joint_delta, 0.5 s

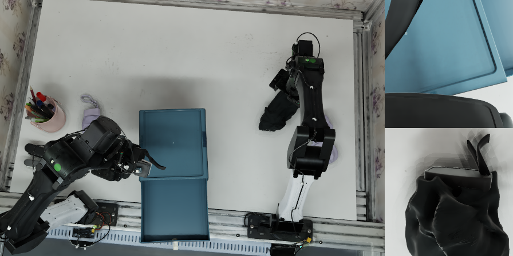R joints -1 123 104 -72 0 33, 410 -306 75, 0 0 -100, -55 -83 1, 87. L joints -41 67 96 -93 12 62, 130 143 316, 20 -43 -88, -93 19 -31, 55. Camera -83 -37 1455, 26 2 -97, 8 -100 0

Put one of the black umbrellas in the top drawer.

R500500500500500500501 L336486493501558572459
